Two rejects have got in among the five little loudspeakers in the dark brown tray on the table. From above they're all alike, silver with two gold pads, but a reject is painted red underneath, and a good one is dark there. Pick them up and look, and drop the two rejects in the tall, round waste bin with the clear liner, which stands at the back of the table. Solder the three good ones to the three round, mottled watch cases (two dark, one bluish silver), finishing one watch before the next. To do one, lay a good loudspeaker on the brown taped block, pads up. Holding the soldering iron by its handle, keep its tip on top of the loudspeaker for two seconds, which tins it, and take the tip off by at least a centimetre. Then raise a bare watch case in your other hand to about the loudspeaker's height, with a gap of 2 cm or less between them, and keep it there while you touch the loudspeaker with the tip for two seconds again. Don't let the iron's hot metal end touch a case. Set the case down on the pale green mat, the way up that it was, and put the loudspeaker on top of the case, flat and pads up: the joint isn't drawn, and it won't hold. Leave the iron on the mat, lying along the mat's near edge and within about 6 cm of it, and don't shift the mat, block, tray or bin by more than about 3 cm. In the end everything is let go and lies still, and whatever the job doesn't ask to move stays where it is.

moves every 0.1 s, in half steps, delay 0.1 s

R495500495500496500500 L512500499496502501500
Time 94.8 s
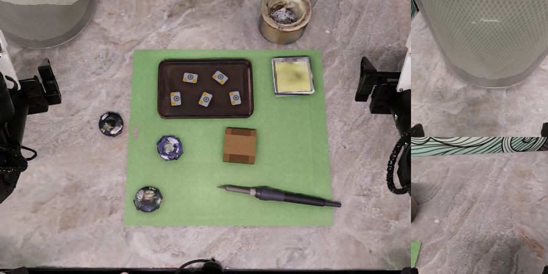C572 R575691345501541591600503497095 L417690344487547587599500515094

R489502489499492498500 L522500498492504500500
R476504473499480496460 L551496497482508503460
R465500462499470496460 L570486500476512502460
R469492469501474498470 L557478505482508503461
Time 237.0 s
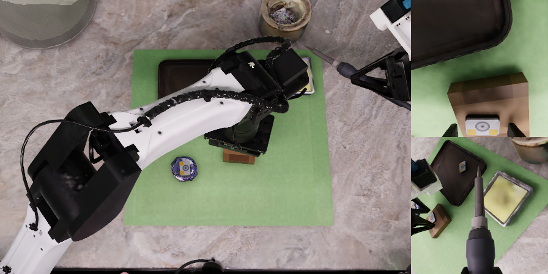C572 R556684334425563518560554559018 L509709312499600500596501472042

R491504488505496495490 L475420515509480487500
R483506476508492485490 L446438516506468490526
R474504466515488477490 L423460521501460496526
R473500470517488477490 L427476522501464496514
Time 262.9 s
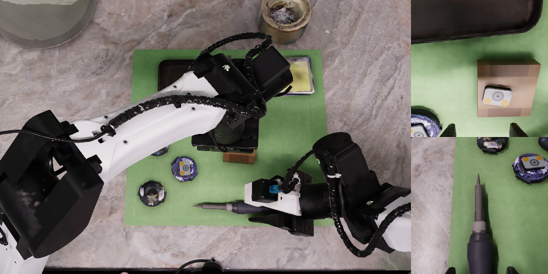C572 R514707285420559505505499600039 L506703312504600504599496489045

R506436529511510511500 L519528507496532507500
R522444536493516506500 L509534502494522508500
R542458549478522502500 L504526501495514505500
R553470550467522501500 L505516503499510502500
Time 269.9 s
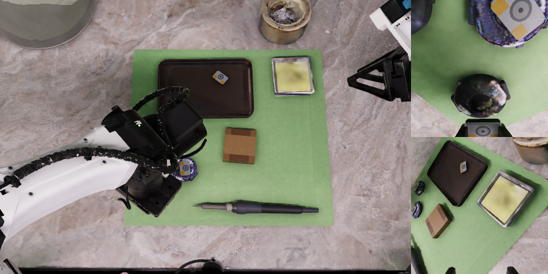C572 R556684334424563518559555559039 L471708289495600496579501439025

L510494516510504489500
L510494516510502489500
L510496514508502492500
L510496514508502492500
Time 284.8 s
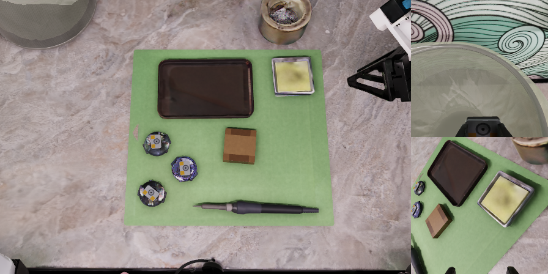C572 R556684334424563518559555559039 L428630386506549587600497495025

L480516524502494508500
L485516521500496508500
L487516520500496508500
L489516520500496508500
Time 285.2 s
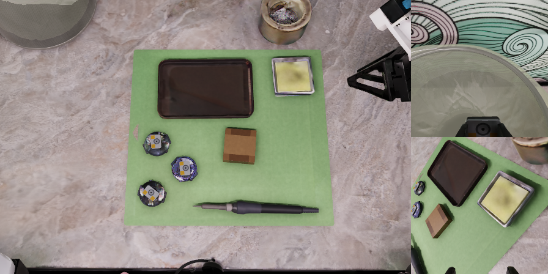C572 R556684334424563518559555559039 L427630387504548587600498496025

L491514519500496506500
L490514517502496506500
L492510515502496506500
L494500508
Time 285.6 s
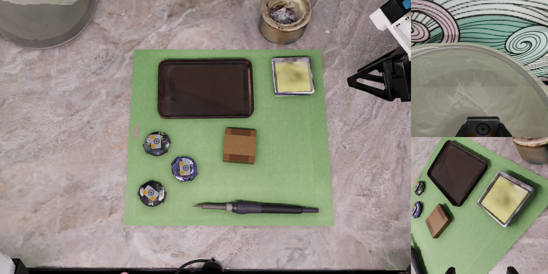C572 R556684334424563518559555559039 L426632388503549587600499497025

L495498503
hold
hold
hold
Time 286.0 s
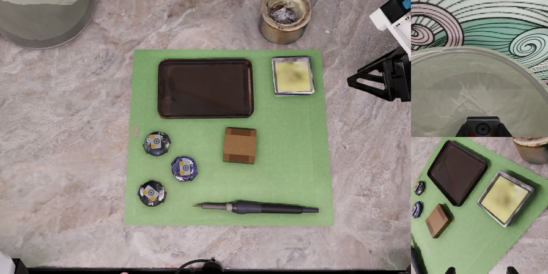C572 R556684334424563518559555559039 L425632389501548588600501498025

hold
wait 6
L502502499498502501514
L502502499498500501512
L502502499498500501507
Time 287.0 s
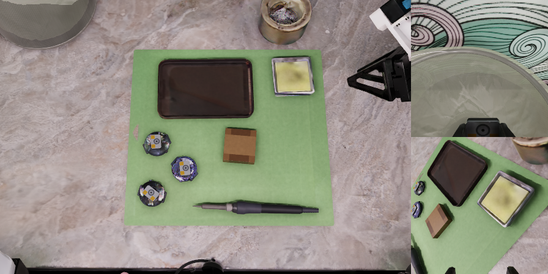C572 R556684334424563518559555559039 L425632389501548588600501498033

hold
hold
hold
L511500493
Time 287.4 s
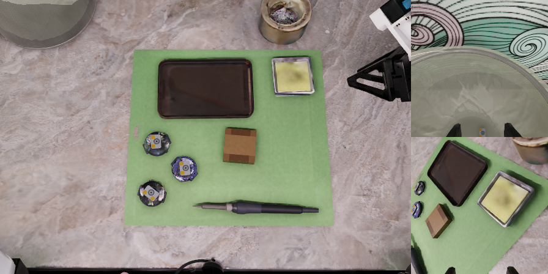C572 R556684334424563518559555559039 L425632389501548588600501498036

L520498488
L540496473
L559496459
L579490446
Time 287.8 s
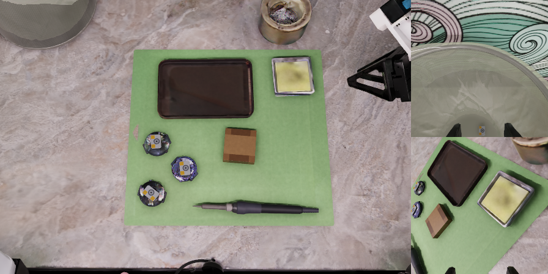C572 R556684334424563518559555559039 L428635388501550586600502498036

L579470439507498496500
L565460441511494495500
L560462445511492495500
L559466449511492495500
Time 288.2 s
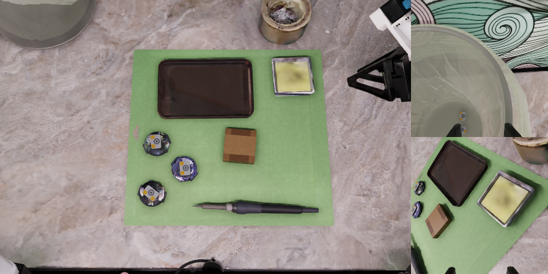C572 R556684334424563518559555559039 L442636380503552585600503495036

L552472455509492495500
L545474459509492495500
L535474462509490495500
L528474464509490495500
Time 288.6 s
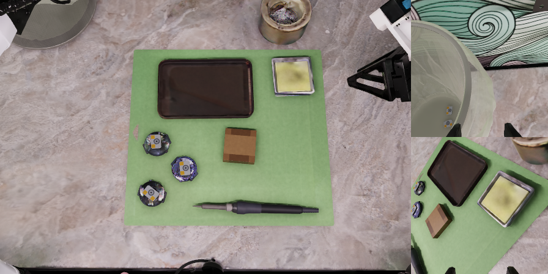C572 R556684334424563518559555559039 L453635374503551586600504495036

L519474470507492494500
L512474474507492494500
L508476475507492494500
L508476475507494496500
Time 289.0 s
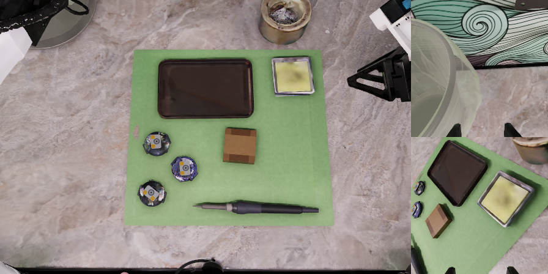C572 R556684334424563518559555559039 L457635372502550586600503496036

L511478472505496497500
L508478475505496497500
L506480476505494495500
L506482476503494495500
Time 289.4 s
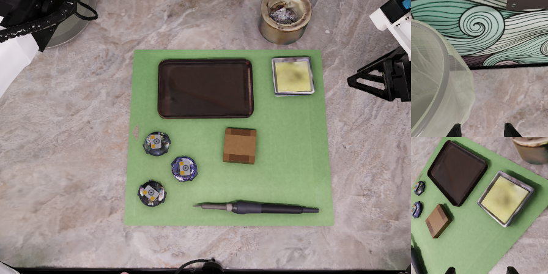C572 R556684334424563518559555559039 L460634370502550587600503496036

L504482476503494497500
L499482480503496497500
L493480483503496497500
L491482484503496497500
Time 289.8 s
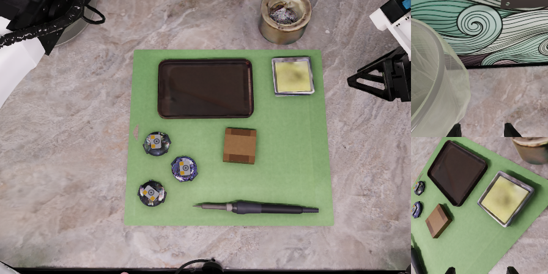C572 R556684334424563518559555559039 L462634369501550587600504497036

L491480484505496497500
L491480484505496495500
L494482485503496497500
L498488492
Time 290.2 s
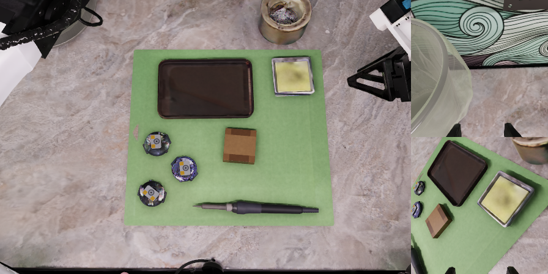C572 R556684334424563518559555559039 L461632368501549587600503498036

hold
L502506499
L501506502
L501504502
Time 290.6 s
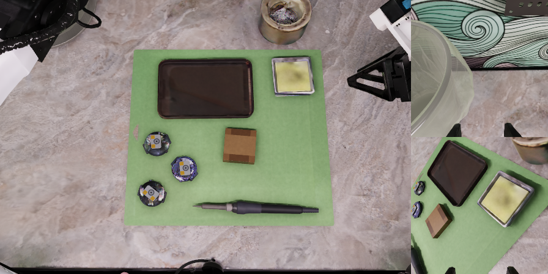C572 R556684334424563518559555559039 L461631367500548588600502499036

L501504502
L501504502
L502504501
L502504501
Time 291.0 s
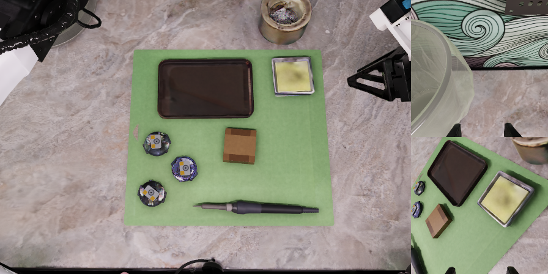C572 R556684334424563518559555559039 L461631367500548588600502499036

hold
hold
hold
L501504502
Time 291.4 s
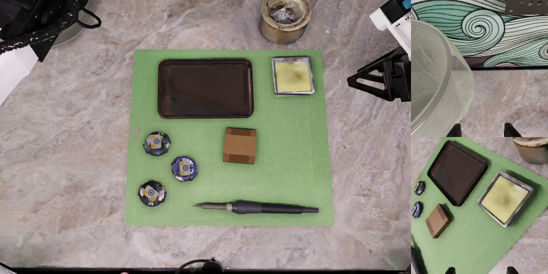C572 R556684334424563518559555559039 L461631367500548588600502499036

hold
hold
hold
hold
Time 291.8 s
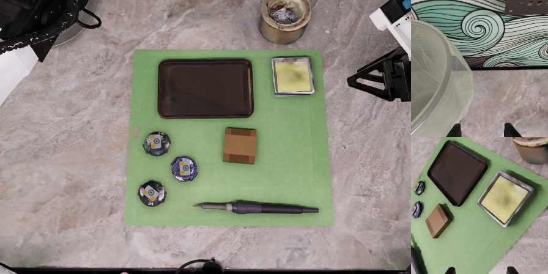C572 R556684334424563518559555559039 L461631367500548588600502499036

done
